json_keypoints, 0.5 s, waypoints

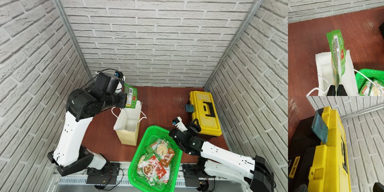R 240 -256 202, 85 -51 -14, -3 -33 94, 77. L 256 162 436, 67 -26 -69, -29 -95 8, 3. Camera -99 60 890, 63 0 -78, 2 -100 2
{"right": {"points": [138.0, -195.4, 219.0, 241.7, -240.3, 156.0, 238.4, -271.9, 247.4]}, "left": {"points": [175.2, 193.4, 519.0, 252.6, 151.0, 436.9, 259.1, 172.6, 435.1]}}

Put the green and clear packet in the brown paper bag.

{"right": {"points": [138.0, -195.4, 219.1, 241.7, -240.6, 156.4, 238.4, -271.9, 247.4]}, "left": {"points": [180.2, 153.5, 390.6, 222.6, 125.6, 281.4, 228.2, 144.7, 280.5]}}
